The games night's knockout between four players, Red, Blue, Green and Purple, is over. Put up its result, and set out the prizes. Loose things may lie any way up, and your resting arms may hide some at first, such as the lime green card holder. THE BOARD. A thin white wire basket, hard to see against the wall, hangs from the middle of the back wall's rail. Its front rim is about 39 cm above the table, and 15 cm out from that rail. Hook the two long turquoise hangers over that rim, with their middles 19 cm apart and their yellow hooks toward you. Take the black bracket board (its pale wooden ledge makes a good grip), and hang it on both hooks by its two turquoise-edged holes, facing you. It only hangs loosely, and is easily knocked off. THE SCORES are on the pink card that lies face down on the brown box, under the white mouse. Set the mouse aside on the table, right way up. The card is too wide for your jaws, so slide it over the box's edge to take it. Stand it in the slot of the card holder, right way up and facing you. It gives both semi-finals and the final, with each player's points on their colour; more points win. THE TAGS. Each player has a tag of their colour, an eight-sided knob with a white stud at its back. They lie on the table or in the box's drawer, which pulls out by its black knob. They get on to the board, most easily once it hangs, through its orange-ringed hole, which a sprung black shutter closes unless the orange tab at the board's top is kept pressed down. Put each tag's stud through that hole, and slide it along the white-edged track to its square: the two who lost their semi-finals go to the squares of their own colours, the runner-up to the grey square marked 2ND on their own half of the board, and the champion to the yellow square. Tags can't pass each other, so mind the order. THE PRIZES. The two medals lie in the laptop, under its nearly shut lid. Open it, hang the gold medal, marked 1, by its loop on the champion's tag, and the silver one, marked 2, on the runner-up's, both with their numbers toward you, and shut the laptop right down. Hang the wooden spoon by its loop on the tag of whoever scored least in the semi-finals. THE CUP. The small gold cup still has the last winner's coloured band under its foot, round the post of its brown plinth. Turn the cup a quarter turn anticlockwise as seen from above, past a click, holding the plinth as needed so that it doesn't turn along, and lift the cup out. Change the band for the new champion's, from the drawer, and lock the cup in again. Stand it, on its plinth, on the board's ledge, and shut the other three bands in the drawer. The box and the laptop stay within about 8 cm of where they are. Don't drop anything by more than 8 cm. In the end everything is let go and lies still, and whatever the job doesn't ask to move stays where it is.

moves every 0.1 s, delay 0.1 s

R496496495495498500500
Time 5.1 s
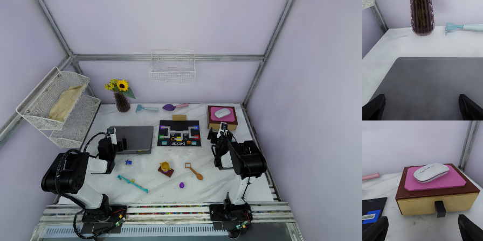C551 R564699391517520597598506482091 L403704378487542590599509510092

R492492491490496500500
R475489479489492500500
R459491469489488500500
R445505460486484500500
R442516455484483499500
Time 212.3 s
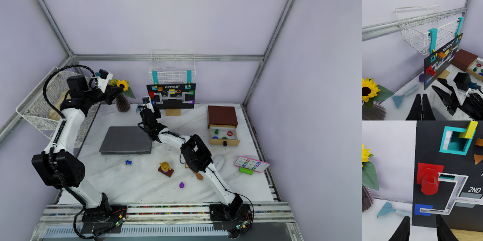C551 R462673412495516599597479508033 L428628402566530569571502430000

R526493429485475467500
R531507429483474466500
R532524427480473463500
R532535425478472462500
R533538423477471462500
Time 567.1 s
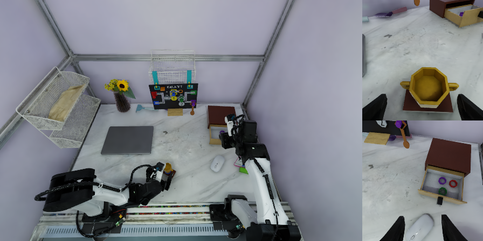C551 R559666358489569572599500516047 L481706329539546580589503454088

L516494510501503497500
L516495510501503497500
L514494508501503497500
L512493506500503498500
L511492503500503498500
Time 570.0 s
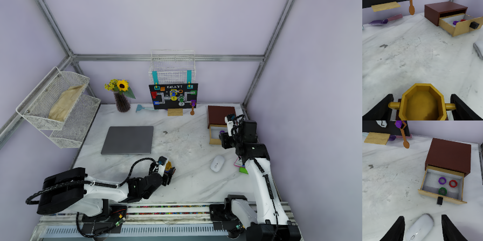C551 R559666358489569572599500516047 L486692334545543578587499451070

L501465548500492503490
L500484560498487505490
L503494562497485506490
L507497561497484505490
L507494562498483503490
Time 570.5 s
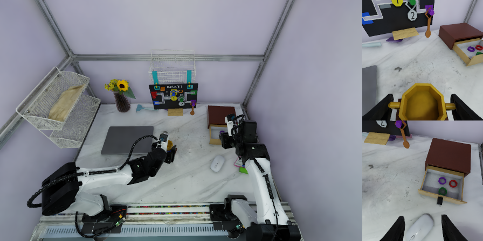C551 R559666358489569572599500516047 L487680358530543585594500467070

L505492563499482502490
L501491565500480501490
L502491566501480501490
L504491566501480500490
L506491559501484499490
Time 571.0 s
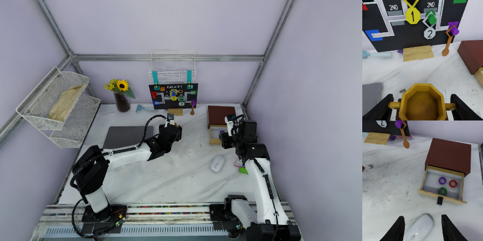C551 R559666358489569572599500516047 L491674386511542590599499489070

L506493552501487499490
L501498539501491500490
L497503532500493500490
L496508518499495501490
L497508509499496502490
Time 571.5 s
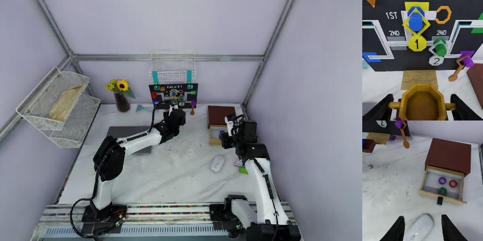C551 R559666358489569572599500516047 L493670403502539592600496499070

L500507503499498502490
L502506502
L502505502
L503505501
L501505501
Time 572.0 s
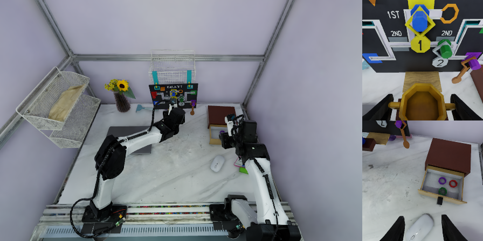C551 R559666358489569572599500516047 L492671403501540592600497500070

L500504501
hold
hold
hold
hold
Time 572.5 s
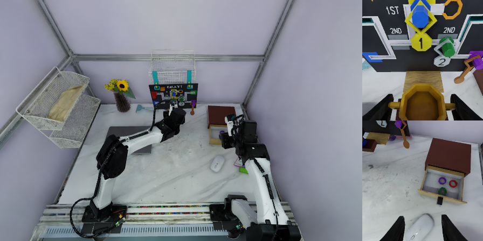C551 R559666358489569572599500516047 L492672404499540591600499501070

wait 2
L500500510
L500500519
L501501527
L499504530
L498508528
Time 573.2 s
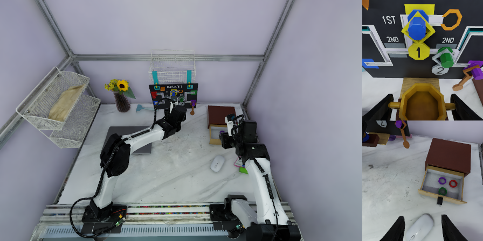C551 R559666358489569572599500516047 L493670411498538592600496504070

L500510523498503502490
L503511518498504502490
L505511514498504502490
L505509509498504501490
L503509508498504501490
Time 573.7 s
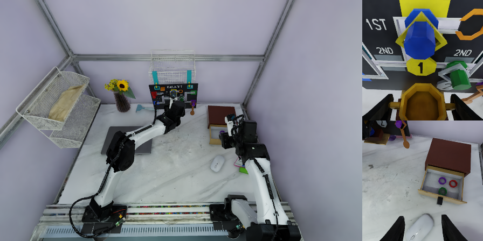C551 R559666358489569572599500516047 L492673419497539592600496504070

L502508508498504501490
L502508508499503501490
L502509506499503502490
L503511504499503502490
L504510503499503501490
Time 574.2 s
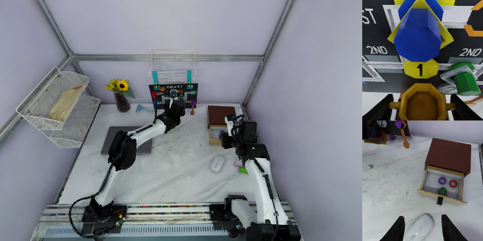C551 R559666358489569572599500516047 L492675420497540592600497504070

L504510502499503500490
L503507502500503500490
L503505502500503500490
L503505502500503500490
L503505502500503500490
L503505502500503500490
L503505502500503500490
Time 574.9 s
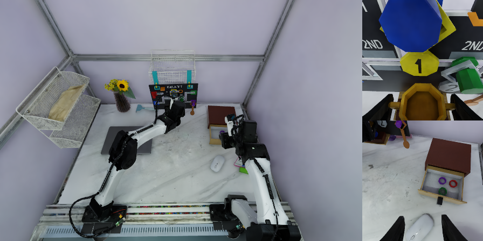C551 R559666358489569572599500516047 L492676421498540592600497504070

L502506501
L501507501
L500507500
L500505499
L500503499
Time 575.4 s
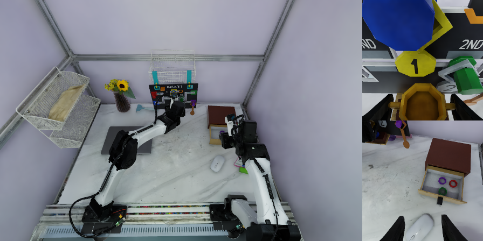C551 R559666358489569572599500516047 L493677421500539592600497502070

L499503499
L499503499
L500503499
L499503499
L499502499
L499503499
L499502499
L499502499
L499502499
L499502499
L500502499
L500502499
L499502499
L499502499
L500502499499500501521
L499502499499500501521
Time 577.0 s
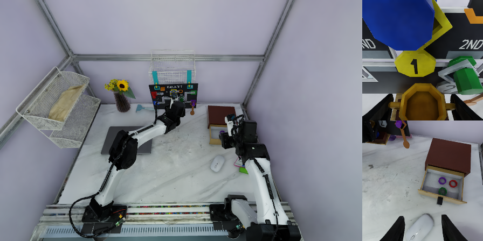C551 R559666358489569572599500516047 L493677421500539592600497501071

L499502499499500501519
hold
L501495501
L502494502
L502494501
L502494501
L501495501
L501495501
L501495501
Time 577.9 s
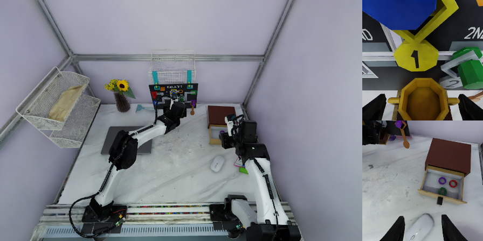C551 R559666358489569572599500516047 L492679421499541591600499502090

L501496501
L501497500
L500498500
L500498500
hold
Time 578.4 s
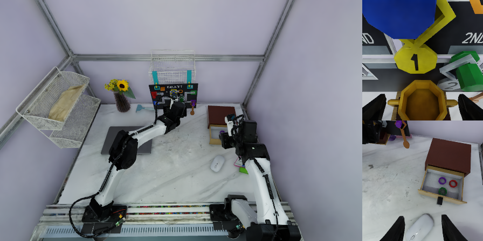C551 R559666358489569572599500516047 L493678421499540592600498502090

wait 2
R506515502490504500500 L500498492
R511531504480508499500 L500497485501499499500
R519548505467513498500 L499497476500499499500
R524559502458516497500 L499489470
R526563504455516497500 L500478464501501497500
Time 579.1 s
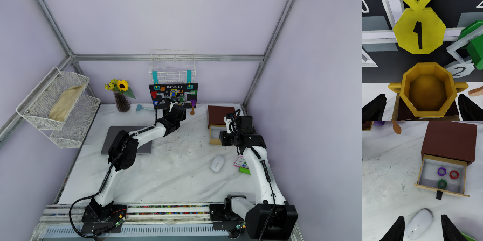C551 R563679362495586551600502507047 L491684416498544590600502501090

R526559505455516496500 L498473462501503496500
R523551511462513496500 L483474458498504497500
R519545513468511496500 L471478456496505498500
R513536504476508496500 L458482455494506498500
R509530497481505497500 L452485455492506499500
